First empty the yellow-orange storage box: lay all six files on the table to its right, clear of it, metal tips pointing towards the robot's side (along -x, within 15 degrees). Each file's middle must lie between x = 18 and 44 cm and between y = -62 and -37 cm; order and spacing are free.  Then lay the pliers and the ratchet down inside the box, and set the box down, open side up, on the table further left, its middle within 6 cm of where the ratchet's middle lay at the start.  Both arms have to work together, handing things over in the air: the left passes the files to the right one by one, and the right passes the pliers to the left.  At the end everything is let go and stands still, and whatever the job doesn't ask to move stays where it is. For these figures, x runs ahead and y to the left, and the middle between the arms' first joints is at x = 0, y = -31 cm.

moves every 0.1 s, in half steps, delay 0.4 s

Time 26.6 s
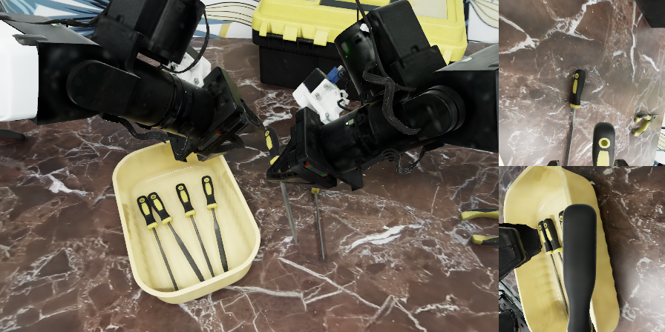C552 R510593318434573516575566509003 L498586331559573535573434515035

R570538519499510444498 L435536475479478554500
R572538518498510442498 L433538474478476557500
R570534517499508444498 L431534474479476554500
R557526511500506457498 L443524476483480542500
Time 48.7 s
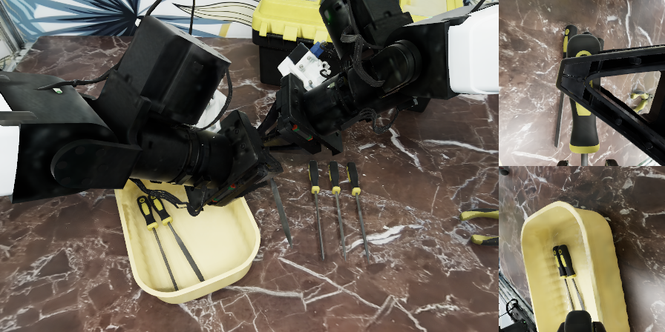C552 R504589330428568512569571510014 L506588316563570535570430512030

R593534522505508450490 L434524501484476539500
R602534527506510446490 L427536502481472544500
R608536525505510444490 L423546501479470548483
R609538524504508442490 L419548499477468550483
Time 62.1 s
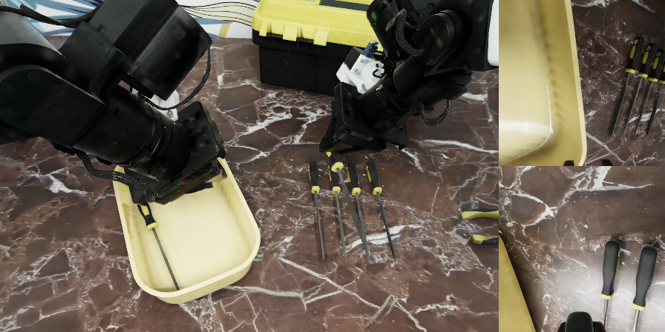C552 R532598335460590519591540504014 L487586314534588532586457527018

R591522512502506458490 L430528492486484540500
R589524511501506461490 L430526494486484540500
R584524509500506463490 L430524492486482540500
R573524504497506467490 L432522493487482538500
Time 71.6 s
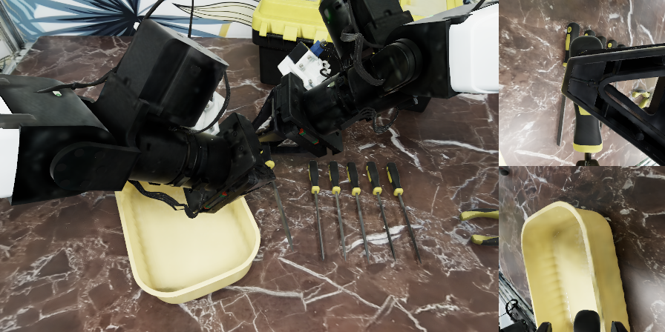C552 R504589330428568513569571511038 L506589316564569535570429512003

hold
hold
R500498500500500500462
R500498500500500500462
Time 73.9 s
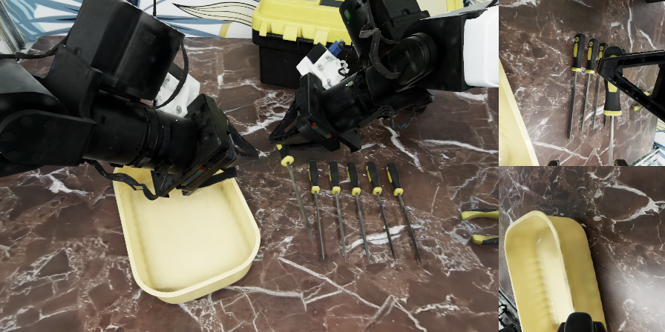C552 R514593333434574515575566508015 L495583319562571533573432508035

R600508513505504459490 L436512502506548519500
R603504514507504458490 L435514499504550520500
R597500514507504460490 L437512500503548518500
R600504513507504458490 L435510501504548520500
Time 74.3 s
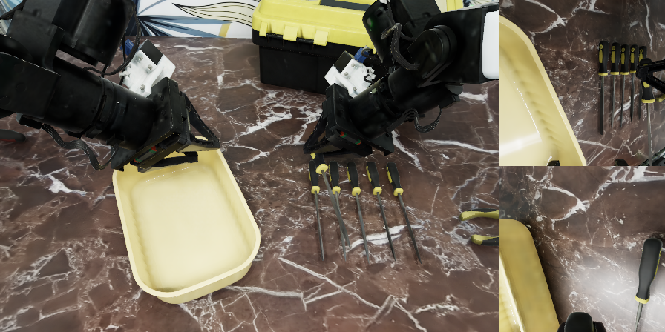C552 R526598334448584516585552505014 L483584325560576527579439495035

R605502513507504458490 L434510497503550518500
R600500513506504461490 L438510495503546518500
R605500513505506459490 L434510497502546516500
R605502513504506457490 L432510498502548516500
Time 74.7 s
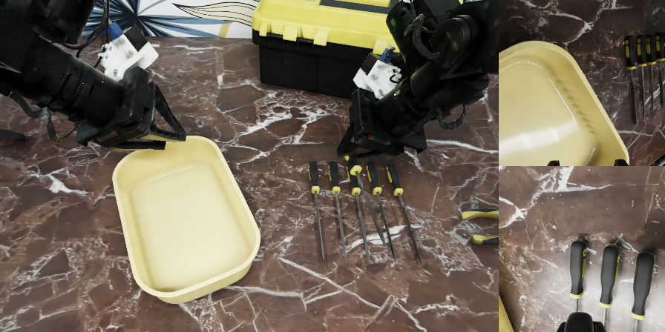C552 R539601335463591518593537503014 L472585329556581519583448480035

R600502511503504460490 L436508498502546514500
R595504511501504461490 L431510500501548517500
R592506508502504462490 L426510500501550519500
R578506505500502468490 L434510497501544517500
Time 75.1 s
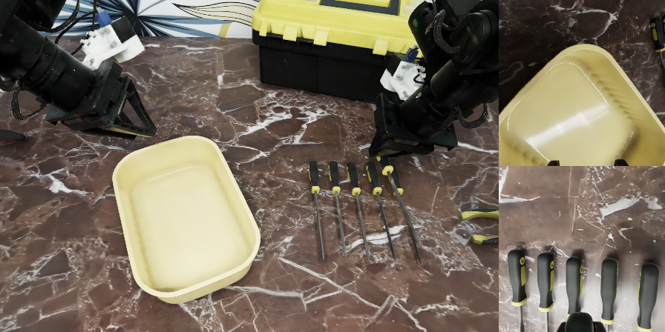C552 R552603337479595521598522500014 L461586334550586512583457464035

R555504501498502475490 L429512497499544520500
R536504498498500484490 L425512496498546522500
R525504498497500488490 L434510497499540518500
R521504498496500491490 L426510498498542520500
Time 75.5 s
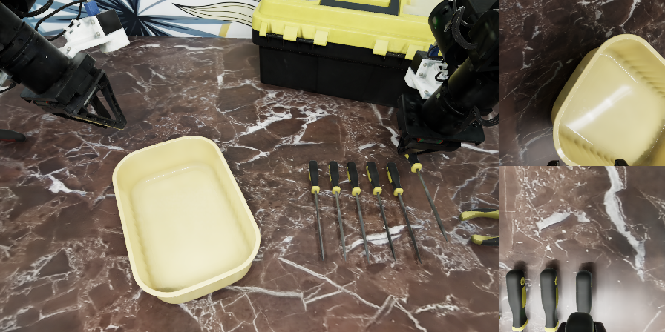C552 R563603339493597524600508498014 L450586340545589508578465447035

R520504496496500491490 L423512497498544520500
R520504496496500491490 L432510498497540519500
R518504497497500493490 L428512497497542519500
R511504495496500495490 L425510496495544519500
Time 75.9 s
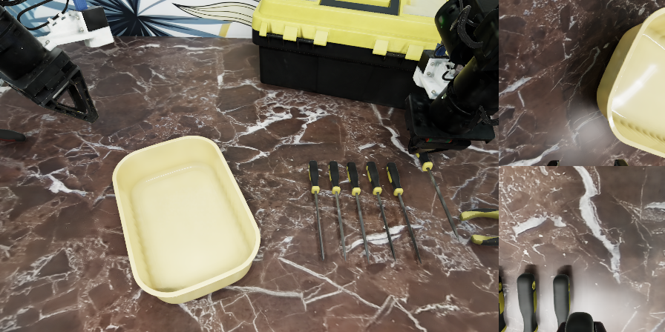C552 R565603339496597525600504498014 L440587344537593504571475434035

R507504495 L434508497494540518500
R501502497 L428510497494540518500
L425512496493542520500
L433510495494538518500
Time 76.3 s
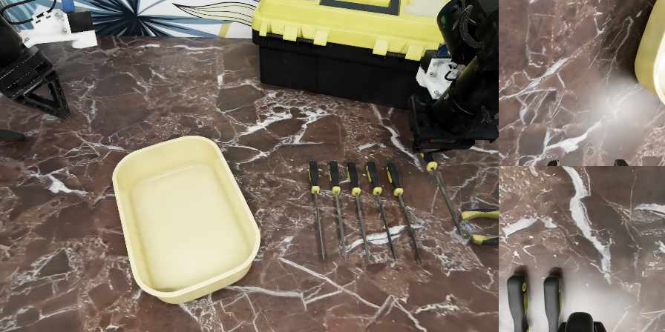C552 R567604339499597524600501498014 L429588349527596502560485422035

R499496503 L429512497492540518500
R500496504 L426512498492542518500
L435510499492538516500
L430512498492540516500
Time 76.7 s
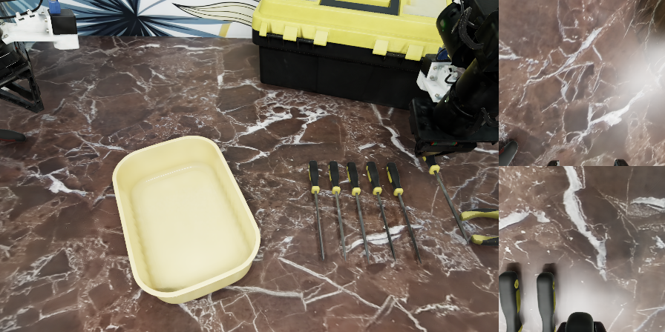C552 R567604339500597522600500498014 L417589354517598502548493413035

L426512498492542518500
L436512496492538516500
L436512496491536515500
L442512496491536515500
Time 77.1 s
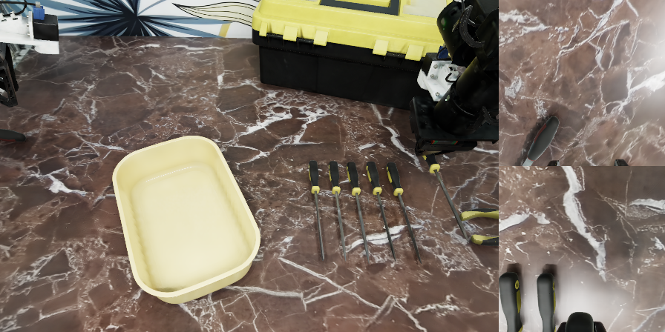C552 R567604339500597523600500498014 L406589358508600503534500406035

L447512498490534513500
L456512492489528511500
L464512491490524508500
L471512486490520506500
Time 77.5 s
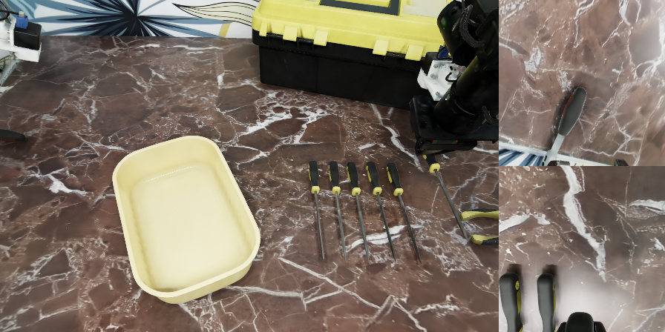C552 R567604339500597523600500498014 L396590363499600505518505402035

L476512488491518504500
L477512492493516503500
L479512491493514503500
L479512491493512503500
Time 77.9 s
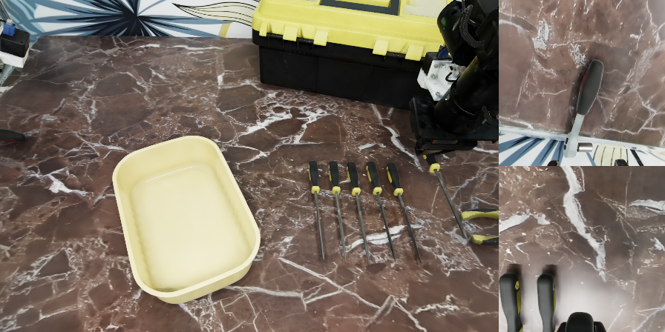C552 R567604339500597523600500498014 L390590364493600505507506400035

L480512493493512503500
L485512491492510501500
L490512487491508499500
L496512484490506497500
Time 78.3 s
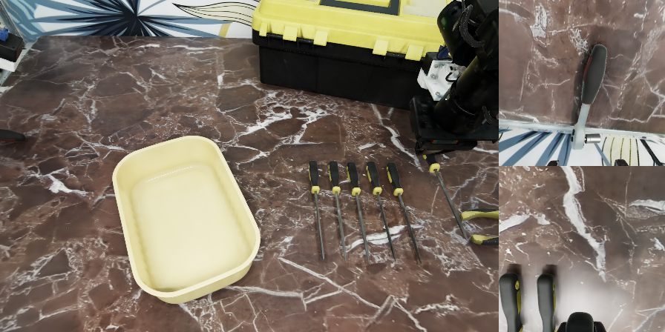C552 R567604339500597523600500498014 L387590365490599506501507400035

L498510484490504497500
L498510484490502497500
L499512481490502497500
L499512481490502497500
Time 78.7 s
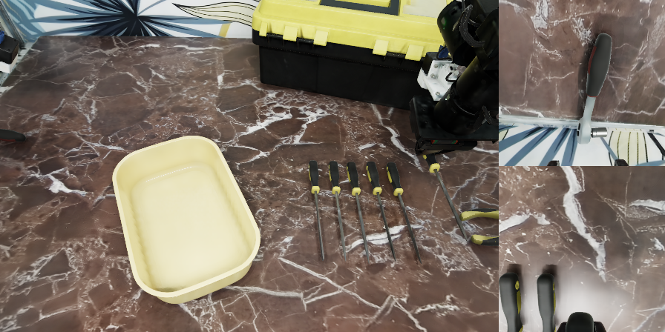C552 R567604339500597523600500498014 L385591366489599507498507400035

L502508484492502497500
L503508486493502499500
L504508490
L504506494
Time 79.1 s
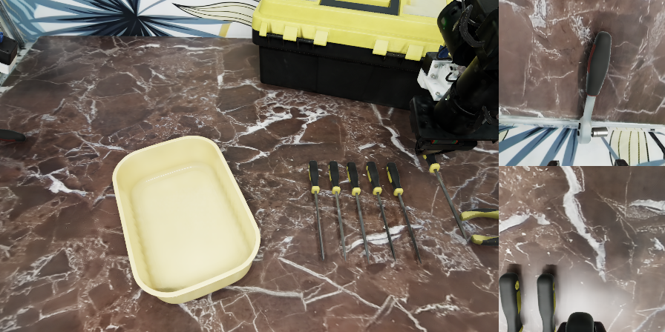C552 R567604339500597523600500498014 L384591366489599506497506400035

L503504497
hold
hold
hold
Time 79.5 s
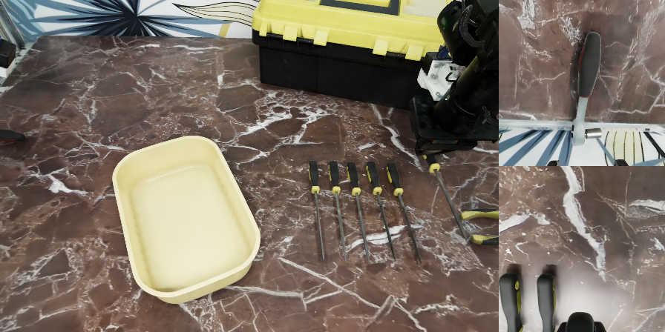C552 R567604339500597523600500498014 L384592364490599504496503400035

hold
hold
R500512500 L484522509500498500500
R500524500 L469548513497498499500
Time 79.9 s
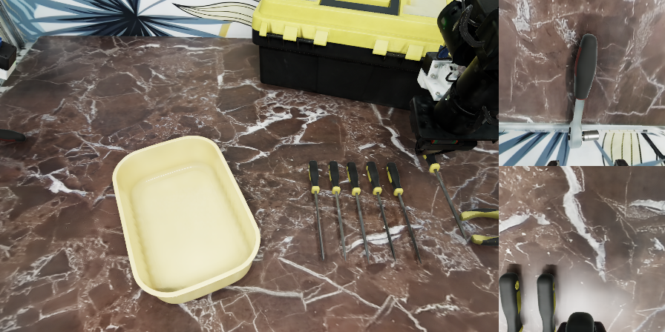C552 R567604339500597523600500498014 L384592364490599503496503400035

R499536498 L453570517496498500500
R499538492 L459558515
R500544489 L464556517
R499546492 L472554520506502504500
R501548491 L475562519
R501550491 L477568518
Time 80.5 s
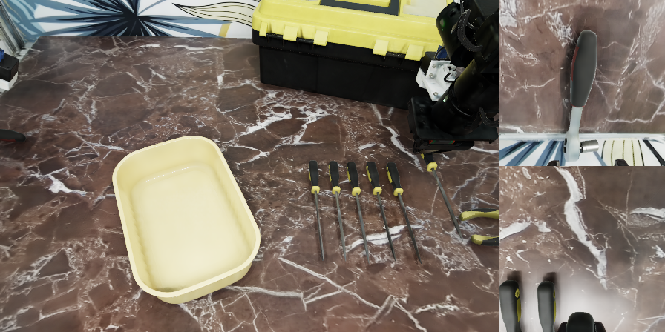C552 R567606340500597524600500498014 L380602364491600497498497400035

R500550494 L481572517
R500542494 L486556514
R500536494 L489538515505500502500
R501524493 L489518515507498501500
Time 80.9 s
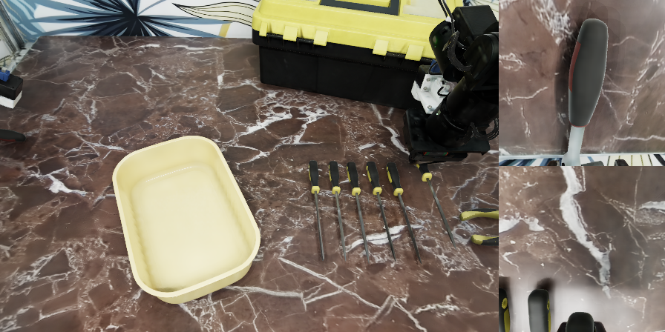C552 R567612340500597524600500498014 L378611365491600498497497400035

R501518493 L488508513505498502500
R500516489 L490504508
R501518487 L492504506
R500518485 L493504505
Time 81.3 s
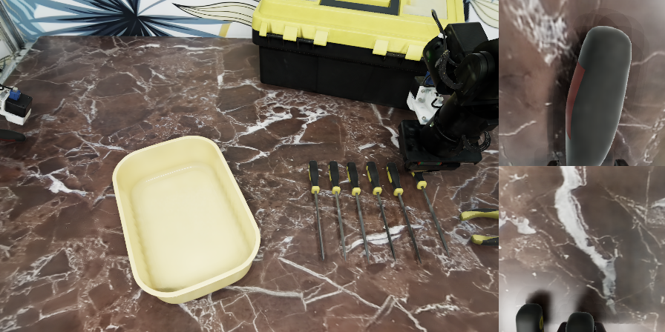C552 R567616340500597525600500498014 L377618365490600498497498400035

R500518485493500499490 L492504506
R501516487 L493504505
R501508491 L493502505
R500504494498500501514 L495500504503500501464
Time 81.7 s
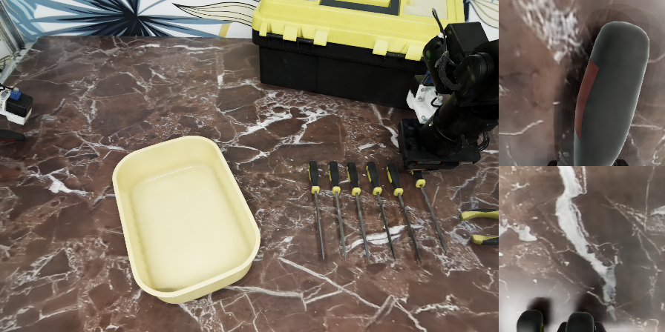C552 R567616341500597525600500498014 L377618366490599499497498400035

R498500496500500500509 L497498503503500501464
R499500498500500500507 L499498503502500499486
L502500499500500500491
L502500499500500500491
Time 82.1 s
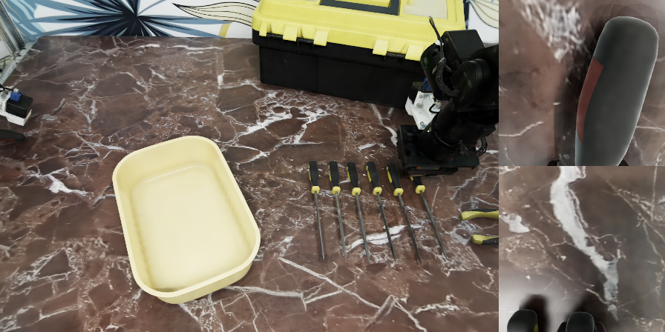C552 R567618339500597523600500498015 L376619366490599499497499400015

L502500499500500500491
hold
R499466498 L518476491500486500491
R501434497500502500500 L533452480500474500491
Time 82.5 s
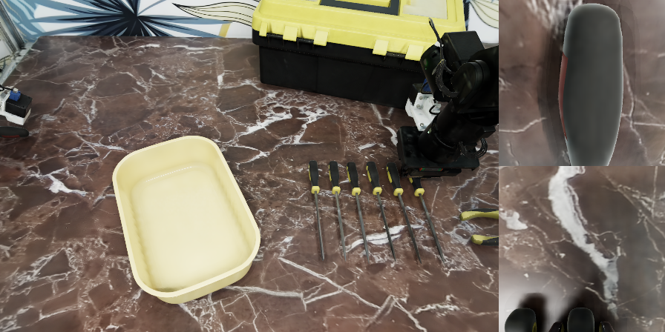C552 R567618339500597523600500498023 L376619366489599500497499400010

R510410492500516500500 L548426469500460500491
R517392493504528500500 L562400462500450500491
R524408486504536500540 L568380461503448501491
R529434475501540497540 L565372463505446502491
R528458478499534498540 L548396465505456502491
R529464482499536498520 L550410458503454501491
